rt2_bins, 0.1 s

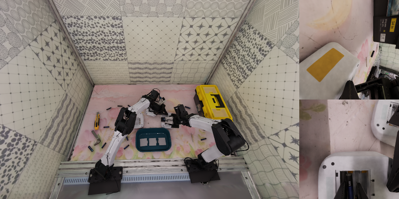R 306 -139 47, 36 41 -84, 93 -12 34, 18. L 368 -134 65, -27 -77 -58, -27 -52 81, 0. Camera -110 63 902, 60 -7 -80, -9 -100 2

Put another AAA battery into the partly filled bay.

0 128 130 126 131 129 130 210 128 128 128 128 128 128 255
